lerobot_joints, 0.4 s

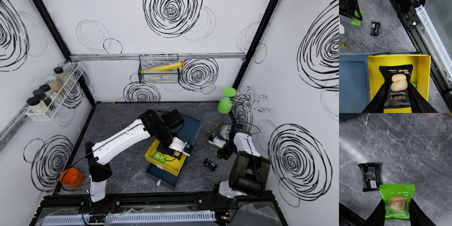R joints -22 81 51 -57 -10 -68, 228 -366 73, 11 13 -99, 72 -69 -2, 38. L joints -62 112 126 -88 13 56, 160 -74 257, -7 -35 -93, -88 47 -11, 41. Camera -158 -36 884, 67 -3 -74, -3 -100 1
{"right_j1.pos": -22.0, "right_j2.pos": 81.0, "right_j3.pos": 51.4, "right_j4.pos": -57.3, "right_j5.pos": -9.5, "right_j6.pos": -68.1, "right_grip.pos": 41, "left_j1.pos": -62.1, "left_j2.pos": 111.8, "left_j3.pos": 125.5, "left_j4.pos": -87.7, "left_j5.pos": 13.4, "left_j6.pos": 55.8, "left_grip.pos": 44}

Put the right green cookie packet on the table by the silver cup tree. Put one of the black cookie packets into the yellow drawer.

{"right_j1.pos": -18.4, "right_j2.pos": 87.5, "right_j3.pos": 51.9, "right_j4.pos": -53.4, "right_j5.pos": -5.3, "right_j6.pos": -64.6, "right_grip.pos": 40, "left_j1.pos": -62.0, "left_j2.pos": 111.9, "left_j3.pos": 116.9, "left_j4.pos": -83.8, "left_j5.pos": 12.1, "left_j6.pos": 58.0, "left_grip.pos": 41}
